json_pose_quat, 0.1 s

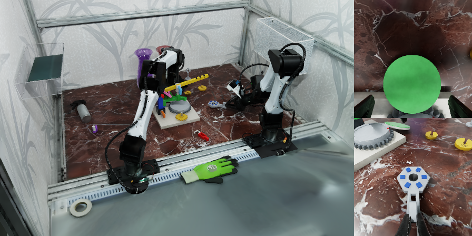R 274 -242 33, 60 62 -50, 71 -70 -2, 9. L 430 3 53, 16 -1 -99, 4 -100 2, 93. Camera -805 397 861, 76 -26 -60, -32 -95 0
{"right": {"position": [0.274, -0.242, 0.033], "rotation": [0.202, -0.801, -0.329, -0.457], "gripper": 0.009}, "left": {"position": [0.430, 0.003, 0.053], "rotation": [0.008, 0.996, 0.021, 0.081], "gripper": 0.093}}

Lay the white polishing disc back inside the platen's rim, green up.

{"right": {"rotation": [0.201, -0.802, -0.330, -0.456], "gripper": 0.000}, "left": {"position": [0.433, 0.002, 0.050], "rotation": [0.020, 0.997, 0.027, 0.075], "gripper": 0.094}}
